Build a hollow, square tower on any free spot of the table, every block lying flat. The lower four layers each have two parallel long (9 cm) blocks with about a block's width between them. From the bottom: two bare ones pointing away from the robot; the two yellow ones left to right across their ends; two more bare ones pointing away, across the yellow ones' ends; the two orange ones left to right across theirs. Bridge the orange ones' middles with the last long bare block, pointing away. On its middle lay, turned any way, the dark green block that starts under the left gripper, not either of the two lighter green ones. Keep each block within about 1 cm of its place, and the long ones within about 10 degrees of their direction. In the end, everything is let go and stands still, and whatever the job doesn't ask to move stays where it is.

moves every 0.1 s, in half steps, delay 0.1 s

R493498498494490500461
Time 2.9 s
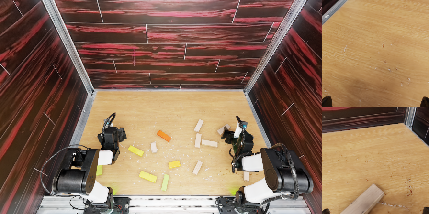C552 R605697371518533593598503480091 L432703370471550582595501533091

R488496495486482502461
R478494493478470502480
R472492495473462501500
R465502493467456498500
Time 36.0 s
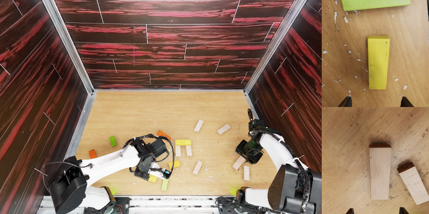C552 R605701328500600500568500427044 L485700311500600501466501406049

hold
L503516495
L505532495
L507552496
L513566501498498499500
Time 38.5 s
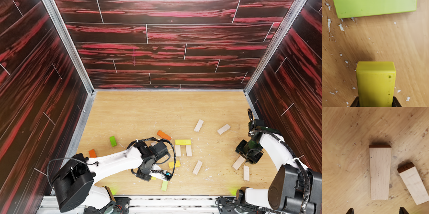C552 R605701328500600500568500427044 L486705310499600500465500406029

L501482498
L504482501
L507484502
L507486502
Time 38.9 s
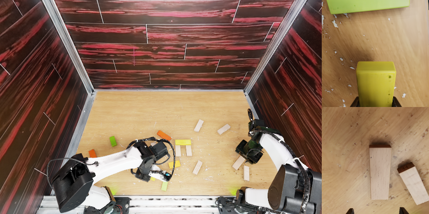C552 R605701328500600500568500427044 L485704309498600499465498406029

L502494501
hold
hold
hold
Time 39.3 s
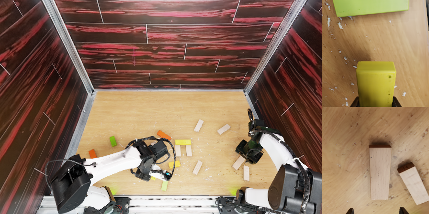C552 R605701328500600500568500427044 L486703310499600499465499406029

R505516503 L515492511500498500490
R509532504 L528484520500494500490
R509556504 L550484532500490500490
R507578496 L562494538499486502490
R502584493494498502500 L565504537497484505490
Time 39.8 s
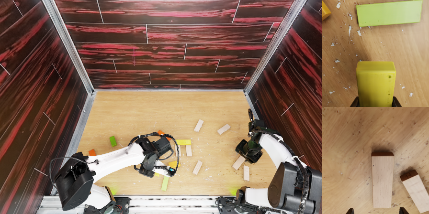C552 R606705329501600502568501426044 L491699314502600501467501405029

R503576497 L566506539497482505490
R502556501 L566508539497482503490
R502540499 L566508541499480502490
R501526496 L566510539497482505490
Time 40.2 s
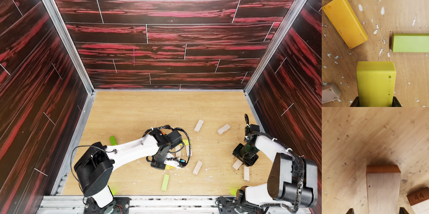C552 R606714329500600500568500426044 L503699321501600501475501403029

R500520492 L566512539497482505490
R498520486 L565514537497482505490
R497518482492498502500 L563514537497480505490
R497518482492498502500 L563514535495482505490
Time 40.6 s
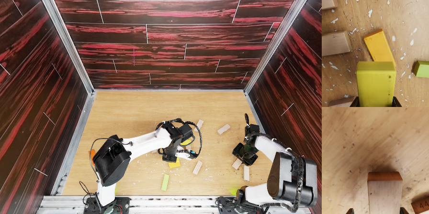C552 R607715331501600503568502426044 L516698329502600502483502402029

R497518480492498502500 L563516535495482505490
R501516479494500502474 L563522535496482507490
R504510482496500501474 L561528534496482507490
R504476493498500501486 L551548528496482507490
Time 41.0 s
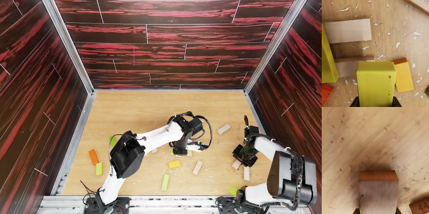C552 R607717329500600500568500427031 L528698337503600502491502400029

R502446493498500501490 L539564521494482508490
R501424496500500500490 L519574508494486510490
R502410501502500499490 L507574502496490507490
R499436498 L501560498497494505490
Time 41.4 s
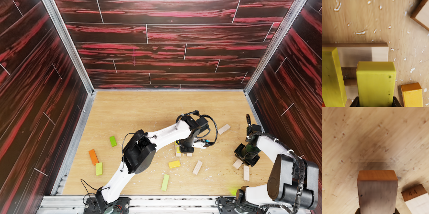C552 R607711329500600500568500427029 L534704340501600501498501400029

R497464490 L501552498
R496484486 L501544498
R498486492 L499540498
R499486498 L499538496
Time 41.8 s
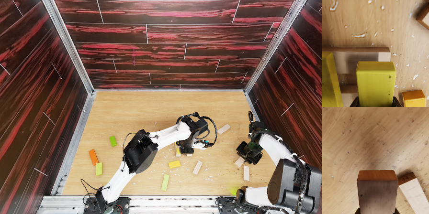C552 R607706328500600499568500427029 L534707340502600501500501400029

R501486502 L497538497498500507490
R501486504 L497532495498500507490
R502488506 L497522497
R501492504 L498506499
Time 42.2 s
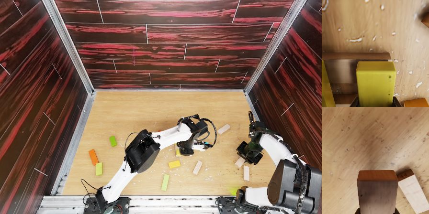C552 R607705328500600499568499427029 L534711340500600499500499400029

hold
L499498502502500499522
L499498502502500499522
L499470502502500499516
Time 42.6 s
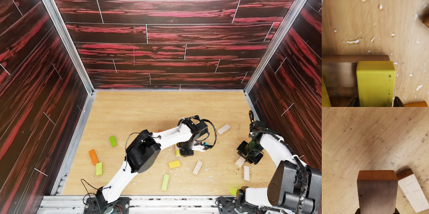C552 R607704328500600499568500427029 L534712340499600499500499400042

L499438502
L494412502502498499500
L488394503501494498500
L459408500501482498500
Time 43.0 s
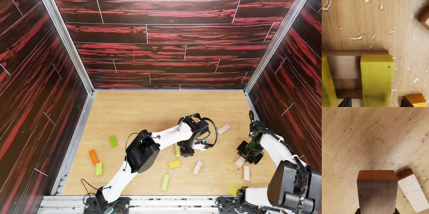C552 R607704328500600499568500427029 L535707340499600499500499400049

L429424498500468500500
L412440494501460498500
L403454502501454498500
L407468510503450497500
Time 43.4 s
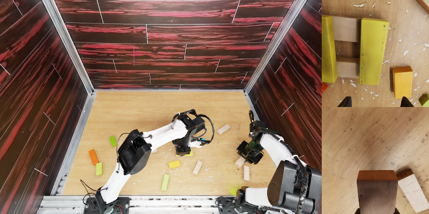C552 R607704328500600499568500427029 L525700337497600498513498401049

L417474514505450495500
L421476513507452494500
L420476511508452492500
L423474512508452492500
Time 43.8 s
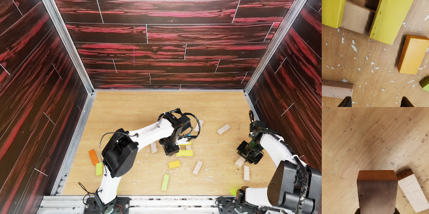C552 R607704328500600499568500427029 L510699337496600496536498407049

L423476512509452494500
L423478514509452494500
L418482511507452494500
L416482510507452494500
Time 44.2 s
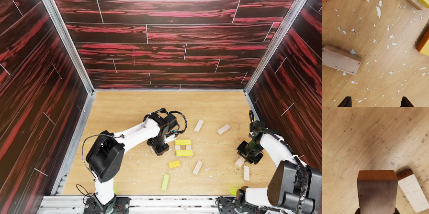C552 R607704328500600499568500427029 L497698337497600497557499418049

L418480509507454496500
L419480507507454496500
L419482505507454496500
L414486504507454496500
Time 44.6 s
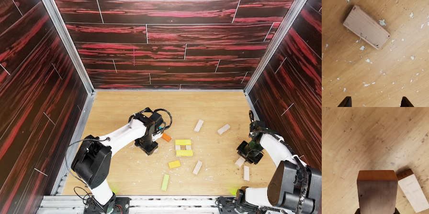C552 R607704328500600499568500427029 L483697337498600497575499434049

L414486504508454498500
L415486506506456498500
L415486506506456498500
L414486504506456498500
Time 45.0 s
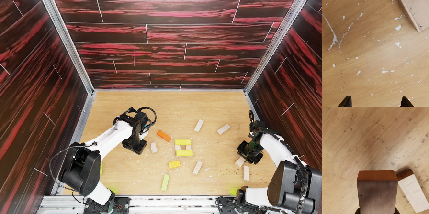C552 R607704328500600500568500427029 L469697337499600497589500454049

L413488500506456498500
L415488499506458498500
L413488498506458498500
L413488498504458501500
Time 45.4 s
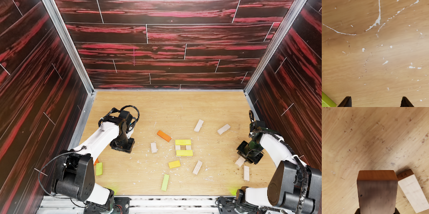C552 R607704328500600500568500427029 L455697336499600498597500477049

L413488498504458501500
L414490496504458501500
L414490494504458501500
L414490494504460501500
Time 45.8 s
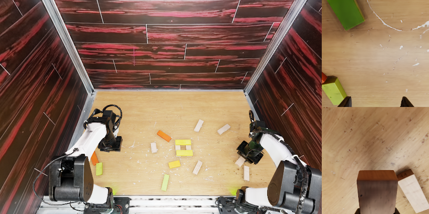C552 R607704328500600500568500427029 L441697336500600498600500501049

L414488496504460501500
L414490496504460501500
L417492499504462501500
L441492503504474501500
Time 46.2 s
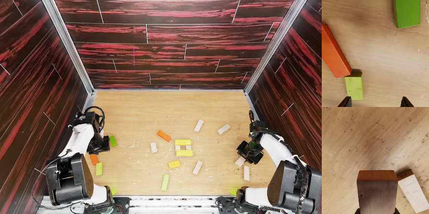C552 R607704328500600500568500427029 L427697335500600498597500524049

L449494509504478501500
L452492513507480502500
L448492514507478502500
L452492513507480502500
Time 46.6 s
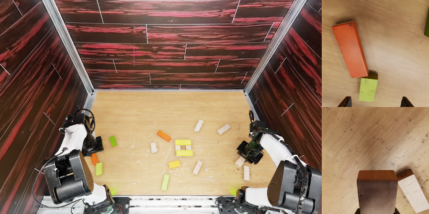C552 R607704328500600500568500427029 L419698333501600497593501536049

L467490515507486502500
L472492513507488502500
L476494512507488502500
L474498511505488503500
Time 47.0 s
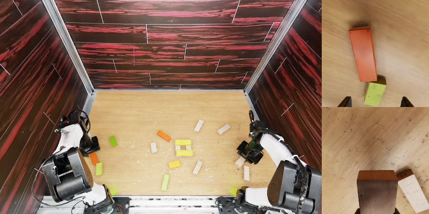C552 R607704328500600500568500427029 L415699334501600497590501543049

L474500511505488503500
L475502509505488503500
L475502509505488503500
L479500508504490501500
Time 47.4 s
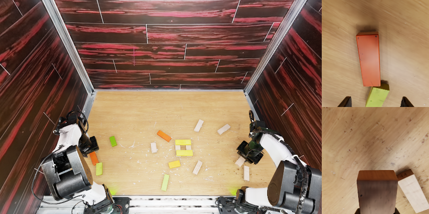C552 R607704328500600500568500427029 L413700334500600498588501547049

L485498504502492501500
L488496503
L491494504
L490494503
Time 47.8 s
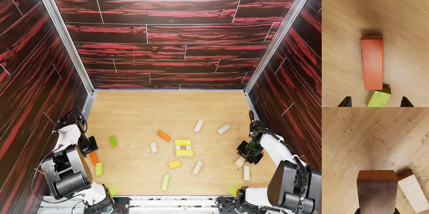C552 R607704328500600500568500427029 L412701334500600499587501550049

L490494503
L491494504
L493494504
L495494505
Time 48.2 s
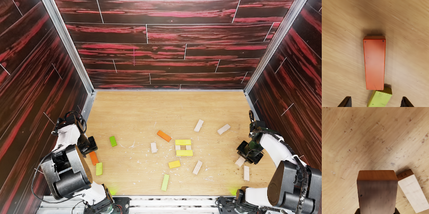C552 R607704328500600500568500427029 L411701334500600499586501551049

L497494505
L497496503
hold
hold
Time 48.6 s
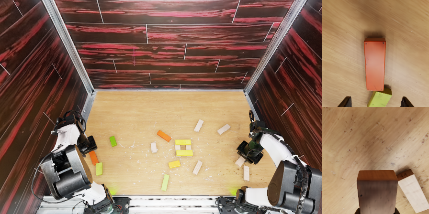C552 R607704328500600500568500427029 L411700335500600500586501551049

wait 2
R490486503500492500490
R479470506500486500490
R455464512500478500490
R435464513498474501490
R422478510496472501490
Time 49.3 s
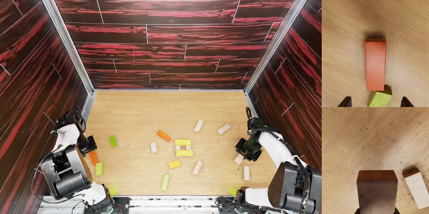C552 R603700331501600502574501432029 L411700335500600500586501551049

R421486506494476502490
R422496508494478502490
R424502510492478500490
R423504512494478500490
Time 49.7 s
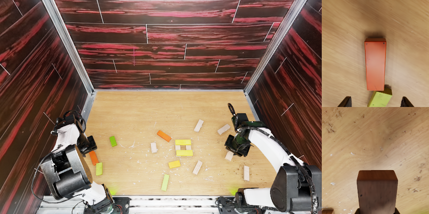C552 R590697334500600503584501446029 L411700335500600500586501551049

R423504514494478500490
R424504516496478499490
R424504518496478499490
R425504520496478499490
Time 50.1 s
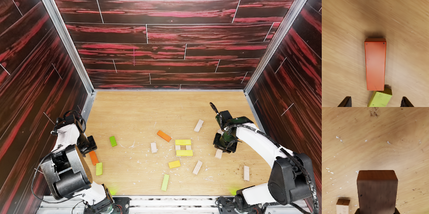C552 R576697338500600501592501460029 L411700335500600500586501551049

R423504520498478499490
R423504520498476499490
R422506518498476499490
R425506520498476499490
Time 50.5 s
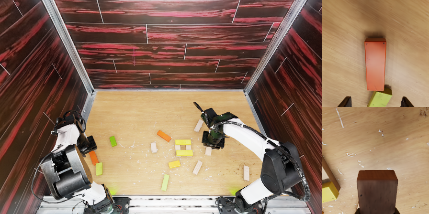C552 R563697342499600501597501474029 L411700335500600500586501551049

R426508517498474499490
R426512517495474497490
R425516515495472497490
R437536512495472495490
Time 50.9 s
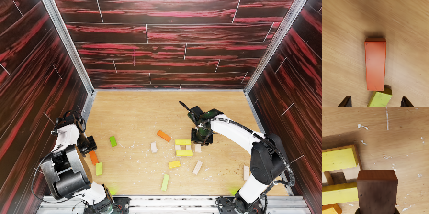C552 R549697346498600502599502487029 L411700335500600500586501551049

R450552507495470495490
R473560501495480497490
R486558502498486499490
R496544501500492500490
